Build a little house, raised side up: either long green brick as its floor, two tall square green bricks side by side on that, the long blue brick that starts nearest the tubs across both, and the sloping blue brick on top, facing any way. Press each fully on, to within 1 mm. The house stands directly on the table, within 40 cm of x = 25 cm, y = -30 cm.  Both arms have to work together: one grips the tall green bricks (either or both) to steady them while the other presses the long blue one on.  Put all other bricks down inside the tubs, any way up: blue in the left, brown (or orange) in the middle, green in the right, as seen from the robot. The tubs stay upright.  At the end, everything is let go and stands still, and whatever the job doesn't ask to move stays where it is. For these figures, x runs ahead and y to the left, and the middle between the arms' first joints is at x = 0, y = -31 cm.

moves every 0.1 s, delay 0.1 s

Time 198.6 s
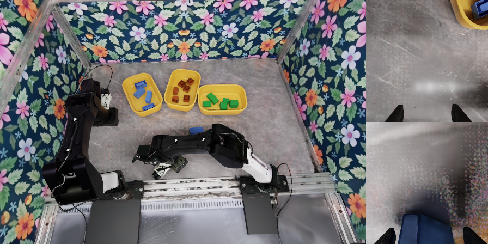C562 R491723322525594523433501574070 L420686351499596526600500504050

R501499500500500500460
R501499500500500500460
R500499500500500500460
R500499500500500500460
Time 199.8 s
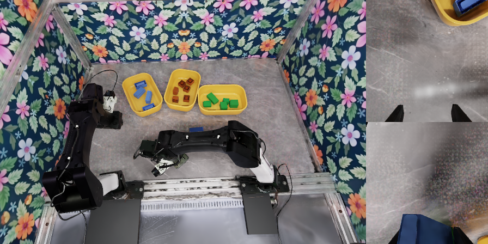C562 R492711322514596525436489576049 L426688349506595532600496492050

R499471505506521522490 L535510501509514490500
R500471508507521523490 L534509502509514490500
R501469511507522524490 L534509503509514490500
R501472513507522524490 L534509503509514490500
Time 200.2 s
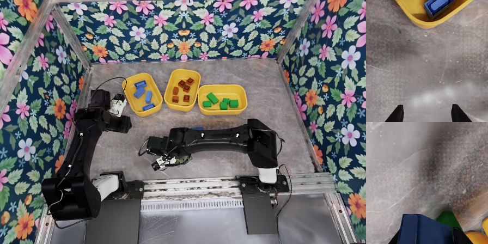C562 R494704322502596528453476585049 L435691349517591537597491478050

R503475516507522524490 L534508502510514490500
R502480517508522525490 L534507502510514490500
R501483517508522525490 L533506502510514490500
R499484517508522526490 L532506503510514490500
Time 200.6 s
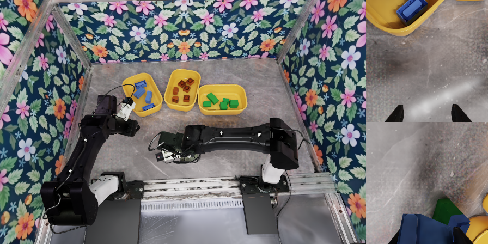C562 R498698326491593535474464590049 L444694348528587540593486465050

R497485518508522527490 L532506502510514490500
R497485519508522528490 L532505502510515490500
R497485519508522529490 L532504502510515490500
R496484520509523530490 L531503502510515490500
